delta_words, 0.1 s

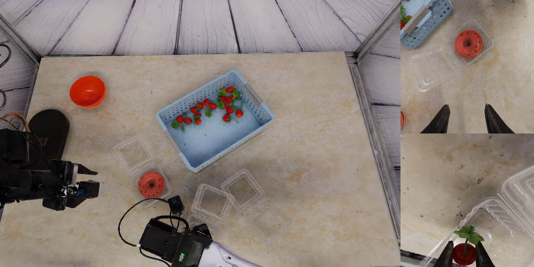R -23 723 -12, -5 99 10, 93 1 38, 23. L -262 620 117, 52 84 18, -9 26 -96, 42. Camera 761, 0 93 37, 100 0 0

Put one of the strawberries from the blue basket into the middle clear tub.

R right 4 down 14 near 4 tipnear 1 tipright 1 close 2 L right 0 tipaway 0 close 1
